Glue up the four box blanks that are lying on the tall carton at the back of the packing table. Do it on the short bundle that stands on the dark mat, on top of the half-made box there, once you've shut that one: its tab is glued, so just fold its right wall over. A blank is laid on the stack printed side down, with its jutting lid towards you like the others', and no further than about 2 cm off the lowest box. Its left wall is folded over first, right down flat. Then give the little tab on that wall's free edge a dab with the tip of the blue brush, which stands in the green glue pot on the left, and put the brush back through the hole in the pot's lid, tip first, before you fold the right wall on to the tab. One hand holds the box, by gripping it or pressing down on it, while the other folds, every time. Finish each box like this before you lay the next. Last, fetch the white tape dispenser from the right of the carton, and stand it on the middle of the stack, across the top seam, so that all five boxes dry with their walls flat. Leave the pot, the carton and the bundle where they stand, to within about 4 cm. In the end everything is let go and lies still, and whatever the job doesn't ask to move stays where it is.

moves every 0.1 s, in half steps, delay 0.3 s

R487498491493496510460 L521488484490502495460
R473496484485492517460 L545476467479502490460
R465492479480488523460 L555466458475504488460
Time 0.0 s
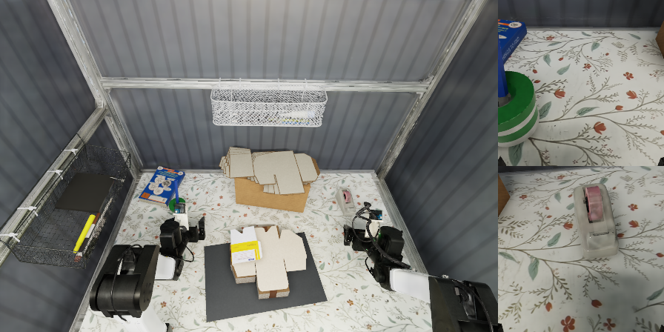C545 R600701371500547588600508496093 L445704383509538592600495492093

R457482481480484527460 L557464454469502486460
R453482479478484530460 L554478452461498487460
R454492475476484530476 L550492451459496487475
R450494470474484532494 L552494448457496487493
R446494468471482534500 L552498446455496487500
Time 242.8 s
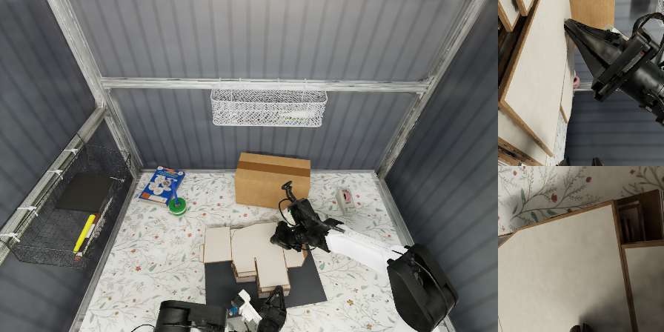C545 R520701358443578527578562486000 L523688317538508592505400506012

R509514493496500496500 L454490527486524529500
R509514493496500496500 L450506528486526531500
R507514492496500496500 L435510537486526533500
R506514494496500496500 L433498535486530531500
R506514494496500496500 L436498531486534531500
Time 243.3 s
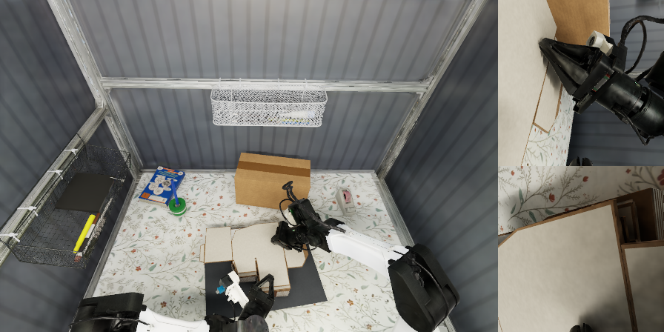C545 R521701358443578527578561486000 L513684323545523586523404513000

R506514494496500496500 L440504526486536533500
R506514494496500496500 L441510518486540533500
R504514494496500496500 L441508514488542529500
R506514494496500496500 L447492510490544523500
R506514494496500496500 L451478506501550516500
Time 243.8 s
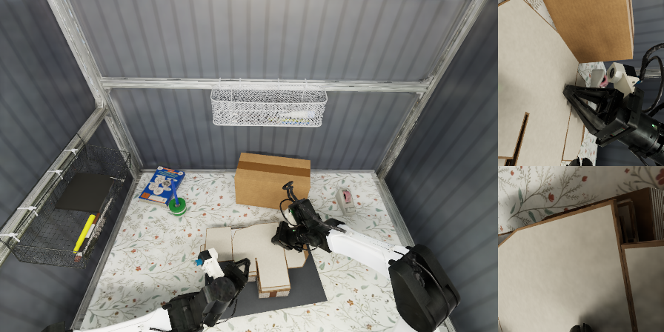C545 R521701358444578527578561486000 L496684333549539578540411520000

R506514494496500496500 L452470502507554511500
R506514494496500496500 L454470501514556507500
R506514494496500496500 L456466497518560503500
R506514494496500496500 L460460495524564502500
R506514494496500496500 L460460497526562502500
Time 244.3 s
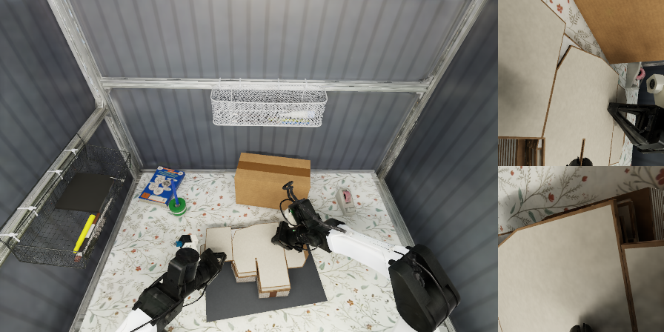C545 R521701358444578527578561486000 L477687339553553566554419522000

R506514494496500496500 L460466501528564502500
R506514494496500496500 L455470509532564504500
R506514494496500496500 L457476511532560504500
R506514494496500496500 L459488517536558505500
R506514494496500496500 L460498521536556507500
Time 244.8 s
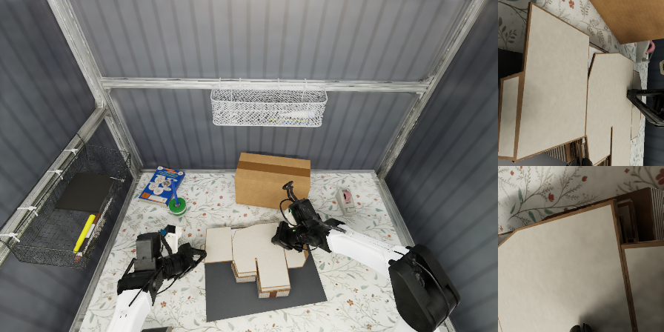C545 R521701358444578527578561486000 L463688342567554550559420508000

R506514494496500496500 L458502527536550507500
R506514494496500496500 L464520527534542506500
R506514494496500496500 L470534522530534504500
R504514494496500496500 L481534519526526502500
R506514494496500496500 L491538517522518502500
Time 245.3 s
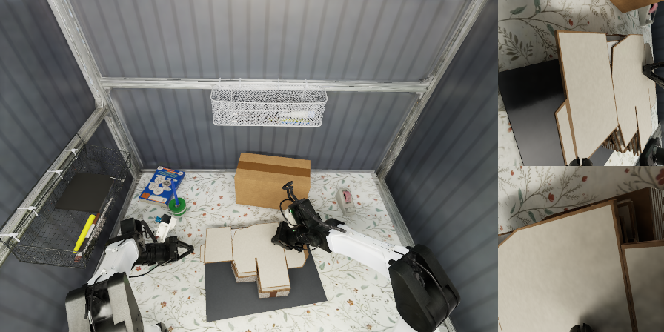C545 R521701358444578527578561486000 L452695347578553533560421485000

R506514494496500496500 L499536518522510502500
R506514494496500496500 L501536520520504501500
R506514494496500496500 L503534518516502501500
R506514494496500496500 L511520521516500499500
R506514494496500496500 L518508521514500499500
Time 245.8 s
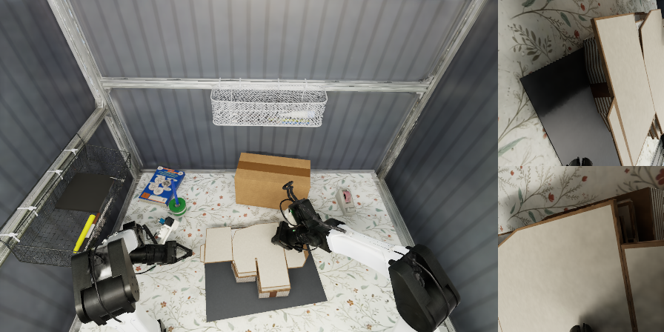C545 R521701358444578527578561486000 L451706348581552526558423475000

R504514494496500496500 L521500520512498499500
R506514494496500496500 L515492521510498497500
R506514494496500496500 L511486521510496497500
R506514494496500496500 L511482521512496497500
R504514494496500496500 L517484517510498497500
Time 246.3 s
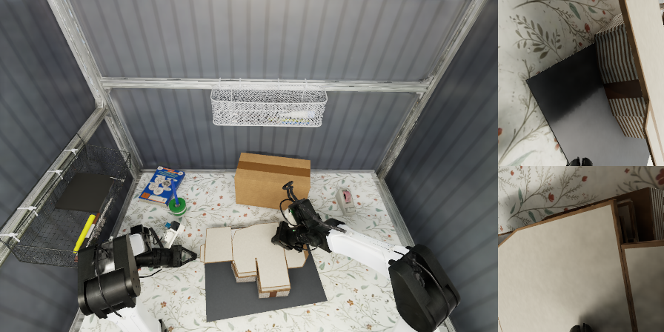C545 R521701358444578527578561486000 L454712348581553526559424473000

R504514494496500496500 L519480517510498497500
R506514494496500496500 L515478519512498497500
R506514494496500496500 L509476519512498497500
R506514494496500496500 L503476518512498497500
R504514494496500496500 L501476516512498497500
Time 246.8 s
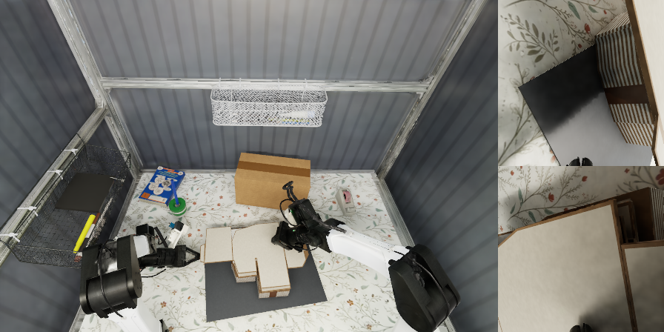C545 R521701358444578527578561486000 L457713349581553526559424473000

R506514494496500496500 L501476514512498497500
R506514494496500496500 L501476514512498497500
R504514494496500496500 L501476512512498497500
R504514494496500496500 L501478512510500497500
R506514494496500496500 L502486506506500496500
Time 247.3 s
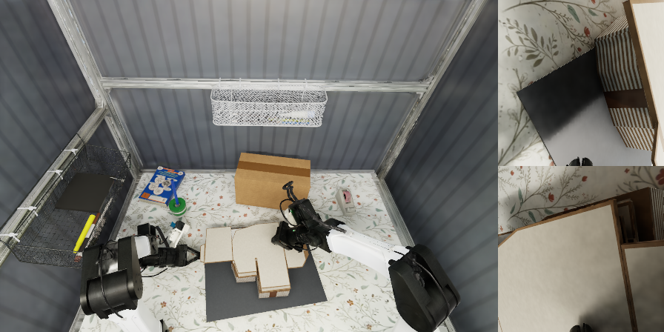C545 R521701358444578527578561486000 L457712350580553527559424473000

R506514494496500496500 L502494504
R504514494496500496500
R504514494496500496500
R504514494496500496500
R506514494496500496500
